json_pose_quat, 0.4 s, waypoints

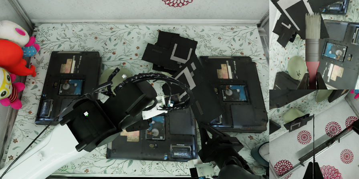R 166 -170 270, 86 28 -41, -2 85 53, 2. L 238 -18 266, 41 -45 -79, -91 -19 -36, 12. Camera 54 23 821, 39 -2 -92, -5 -100 0
{"right": {"position": [0.166, -0.170, 0.270], "rotation": [0.482, 0.128, 0.831, 0.245], "gripper": 0.002}, "left": {"position": [0.238, -0.018, 0.266], "rotation": [0.031, 0.701, -0.637, 0.320], "gripper": 0.012}}

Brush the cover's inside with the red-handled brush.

{"right": {"position": [0.166, -0.171, 0.270], "rotation": [0.482, 0.129, 0.831, 0.246], "gripper": 0.000}, "left": {"position": [0.215, -0.053, 0.301], "rotation": [0.043, 0.553, -0.758, 0.343], "gripper": 0.000}}
